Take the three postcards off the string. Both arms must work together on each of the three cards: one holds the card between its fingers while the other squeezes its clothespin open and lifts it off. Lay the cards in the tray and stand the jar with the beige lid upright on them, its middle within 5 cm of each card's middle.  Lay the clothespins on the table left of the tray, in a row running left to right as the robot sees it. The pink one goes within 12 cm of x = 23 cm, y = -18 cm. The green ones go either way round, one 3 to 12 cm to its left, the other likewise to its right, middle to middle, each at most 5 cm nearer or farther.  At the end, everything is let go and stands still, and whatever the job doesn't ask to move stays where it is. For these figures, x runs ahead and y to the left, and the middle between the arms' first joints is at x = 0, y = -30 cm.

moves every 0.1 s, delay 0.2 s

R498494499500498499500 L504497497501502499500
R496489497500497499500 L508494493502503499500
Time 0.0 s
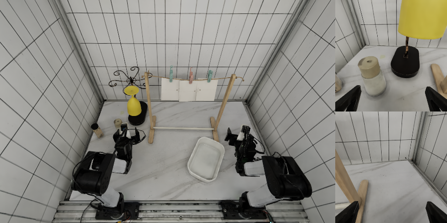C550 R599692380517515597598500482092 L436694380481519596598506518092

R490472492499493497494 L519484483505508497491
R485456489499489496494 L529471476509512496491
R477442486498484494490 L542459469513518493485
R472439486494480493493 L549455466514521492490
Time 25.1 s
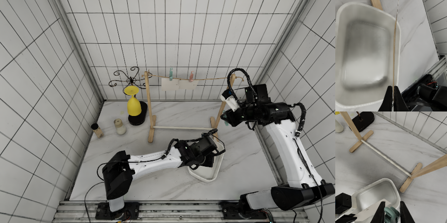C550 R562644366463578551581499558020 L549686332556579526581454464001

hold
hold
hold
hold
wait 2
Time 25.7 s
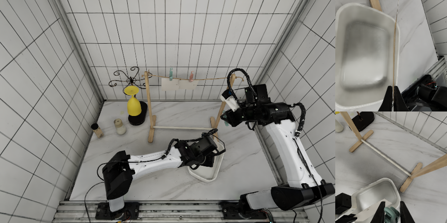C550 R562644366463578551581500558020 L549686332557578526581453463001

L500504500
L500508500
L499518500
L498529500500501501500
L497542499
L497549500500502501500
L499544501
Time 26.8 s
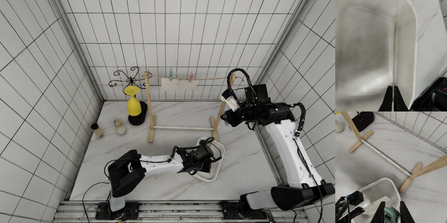C550 R562644366464578551581500558019 L550705332556579525581454463001

L498510500500502500514
L496510500500502501537
L494509499499502502529
L493509499499502502516
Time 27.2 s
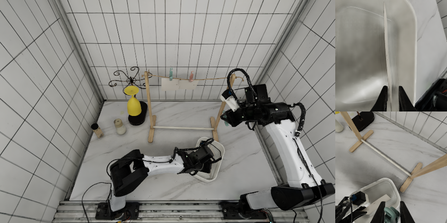C550 R562644366464578551581500558019 L551705332559577526579452462027

L493509499
L493509499
L493508499
L496505503499501501516
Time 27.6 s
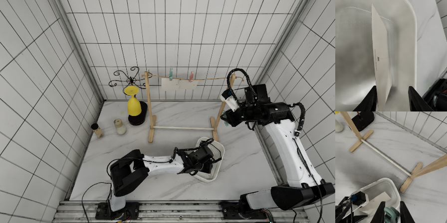C550 R562644366464578551581500558019 L551706332558577525579453461042

L498502507500500501516
L501499516500500500509
L502498522
L505494527
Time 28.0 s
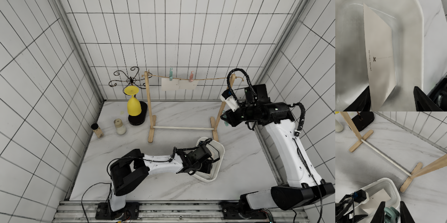C550 R562644366464578551581500558019 L549709334557578525580454462058

L506490528
L506488525
L504489522
L496478512
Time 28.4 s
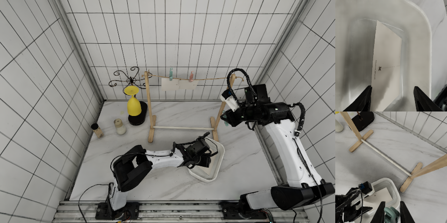C550 R562644366464578551581500558019 L549708343557578526580453462058

L488467503501501500500
L478454505511501496500
L471439512521500491500
L463430527535498484495
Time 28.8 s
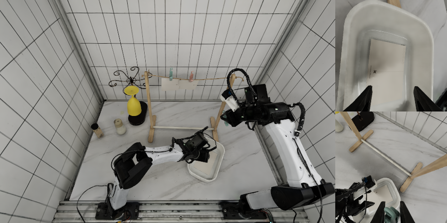C550 R562644366464578551581500558019 L546706346556579525580455461058

L462429542545497480495
R495503497498501500500 L463430550552496478493
R490507494497502500500 L466425554556496476500
R477519485493506499500 L468416554559497474494
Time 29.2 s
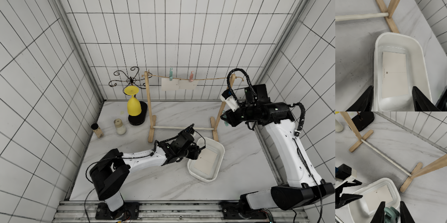C550 R562644366464578551581500558019 L531693353564560548576460448052

R465529477490509499500 L468406552562497472500
R453535469488513499500 L466400547563498472494
R450534467488518500500 L466399541564500472500
R448535467488522500500 L471410535557501476495
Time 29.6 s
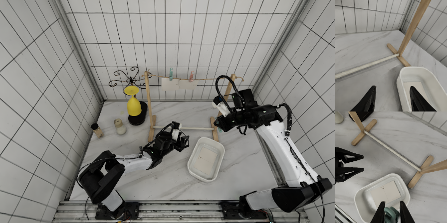C550 R551656359468586540582505557019 L517679371567517572574476437045

R448537468488524500500 L475416528550502480500
R448543472487526500500 L488422520538504485500
R449548473486526499500 L496427516528504488500
R453550477487524500500 L502446508518504492500
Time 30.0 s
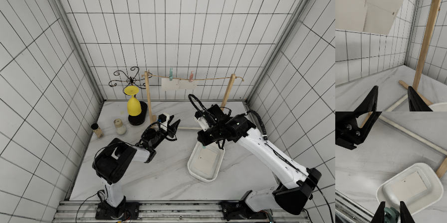C550 R534667346473591531588510547019 L508666384565479573573491433041

R456549479489522500500 L504467506510504496500
R462551484491520501500 L504485503504503498500
R465552487493517501500 L502490502
R472555491495514502500 L502492501
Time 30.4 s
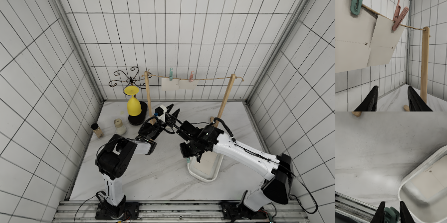C550 R519684336482597519595512530019 L507652388564462566571499430041

R475556495496511502500 L502491501
R478554497497509503500 L501491501
R478552498498507504500 L501491501
R482540499499505504500 L501493501
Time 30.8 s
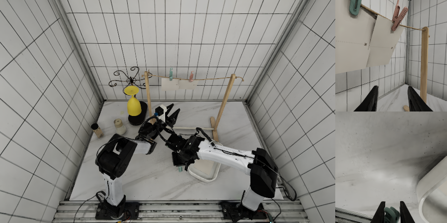C550 R512703333487598513598511517019 L508651388565461565571499429041

R486528500501503504500 L501495501
R488514501502502504509 L500498501
R492507500502501503500
R494504499501500501514
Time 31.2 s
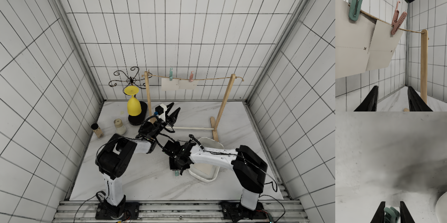C550 R509717332486598512599513511020 L508649389565460564570500429041

R497503498500500500512
R498503497500500499506
R499503497
R499503497
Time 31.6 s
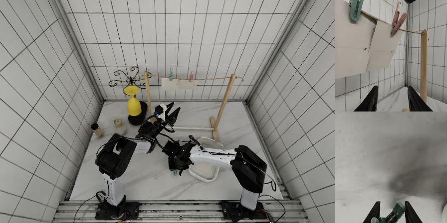C550 R507717333484598513598514511032 L508649389565460564570499429041

R499502497
R500501498500500499512
R501500500500500499512
R501500501500500500507
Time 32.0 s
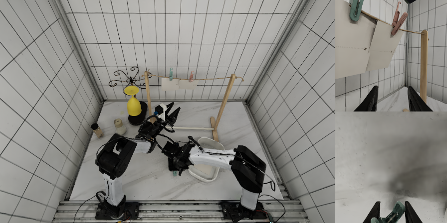C550 R507718332484598512598514511037 L508649389565460564570499429041

hold
hold
hold
hold
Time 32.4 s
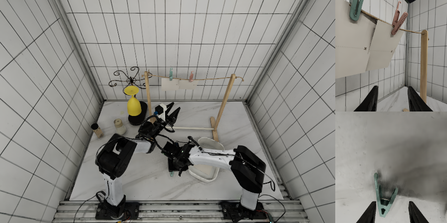C550 R507718332484598512598514511044 L508649389565460564570499429041

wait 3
R500490500 L502500507502500502506
R501480500 L504501515504499503506
R501461500 L506502521505499504509
R499443501 L506504522505499505506
R511428503507496504500 L506503521506500506509
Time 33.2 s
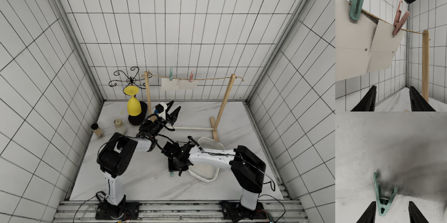C550 R508717332487598511599512511044 L509649393565459564570501429048

R527421504512493505500 L506502521507500506507
R551421505519488506500 L507503521507500507510
R566427509524484505500 L508504520507500507507
R570435512527482504500 L508504520506500507509
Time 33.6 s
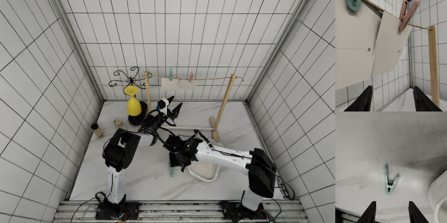C550 R511695333478596520597519517044 L510649401567458562570508429060

R563435515529480504500 L508504521506499506506
R548435522529479504500 L506503519505499506506
R538434526529478503500 L505502517504499505500
R522434531528477503500 L502500515502499504500
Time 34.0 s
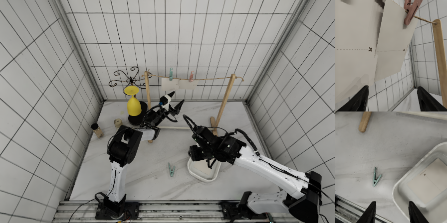C550 R533674338466585541592520534044 L512649408568457559570515430070

R508427535529476504500 L501497513502500503500
R494417541531476507506 L500497513
R486412545532477508506 L500496513
R478412550532477508506 L500495512
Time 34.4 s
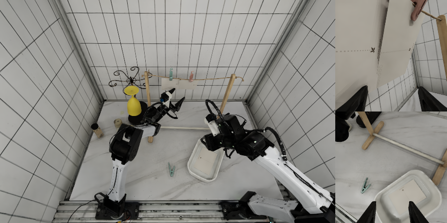C550 R543657350459573554585511551046 L512648412570458558569518430071

R473413552531478508500 L499496512
R471411553532479509500 L499496512
R470408552533480509500 L499496513
R473413546531481509505 L500499510
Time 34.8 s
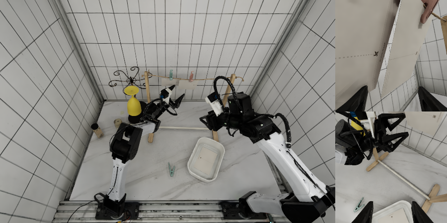C550 R539638366447558562577503564052 L512645415570457557569519430071

R476417540529483508505 L500502506
R482435527524486507500 L501505503
R486449516519489505500 L501505502
R491466503513491504500 L501504502
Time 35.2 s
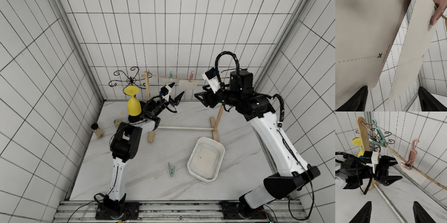C550 R531616385434537565567490574056 L512644418570458557569520430071

R494472498510494503500 L500504502
R497478496508495503500 L500503501
R498479497507496503500
R498480497507497503500
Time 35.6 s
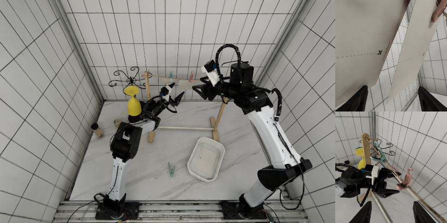C550 R529612387430533564564487576056 L512645418570458558569519430071

R498480497507497503500
R498483497506498502500
R499487498505498502500
R500492499503499501500
